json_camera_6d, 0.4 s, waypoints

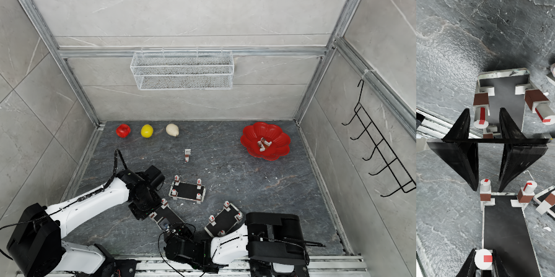R -152 351 785, -64 -11 76, 66 -59 47, 17. L -224 286 815, 1 63 78, 74 -53 42, 31. Camera 879, 0 -65 -76
{"right": {"position": [-0.152, 0.351, 0.785], "rotation": [-0.394, -0.804, -0.445, 0.657, -0.585, 0.475], "gripper": 0.017}, "left": {"position": [-0.224, 0.286, 0.815], "rotation": [-0.674, -0.568, 0.472, 0.738, -0.531, 0.416], "gripper": 0.031}}

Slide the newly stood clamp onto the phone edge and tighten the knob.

{"right": {"position": [-0.152, 0.351, 0.785], "rotation": [-0.392, -0.804, -0.446, 0.659, -0.584, 0.474], "gripper": 0.000}, "left": {"position": [-0.223, 0.285, 0.813], "rotation": [-0.748, -0.510, 0.425, 0.663, -0.591, 0.459], "gripper": 0.032}}
